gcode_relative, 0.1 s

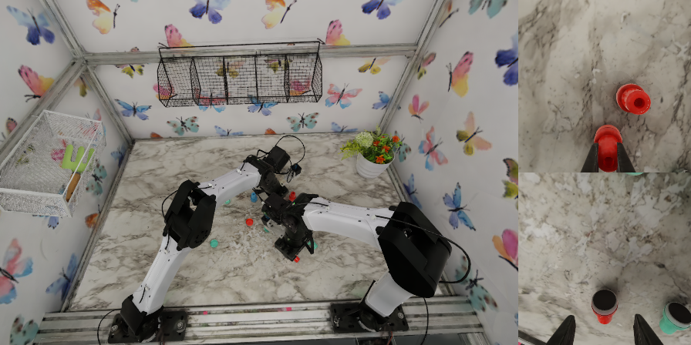R 184 -109 51, -1 0 -100, 71 -71 0, 48. L 398 -92 39, 21 -34 -92, -86 -51 0, 16. Camera -101 -6 808, 62 -1 -78, -4 -100 -1

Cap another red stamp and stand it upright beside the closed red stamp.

T2 G91 G1 X0.0 Y0.0 Z0.0 A0.0 B0.0 C0.0 S0.0
